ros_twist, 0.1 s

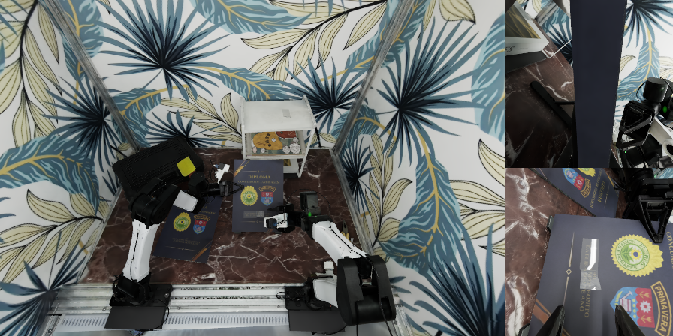R 270 -157 110, 36 73 -59, 79 9 60, 49. L 402 -27 119, 14 -99 1, -59 -8 81, 17. Camera -116 -67 895, 63 -1 -78, 2 -100 3

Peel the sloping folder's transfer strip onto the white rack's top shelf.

right_twist: {linear: {x: 0.000, y: 0.000, z: 0.000}, angular: {x: 0.00, y: 0.00, z: 0.00}}
right_gripper: {position: 0.050}
left_twist: {linear: {x: 0.000, y: 0.000, z: 0.000}, angular: {x: 0.00, y: 0.00, z: 0.00}}
left_gripper: {position: 0.002}
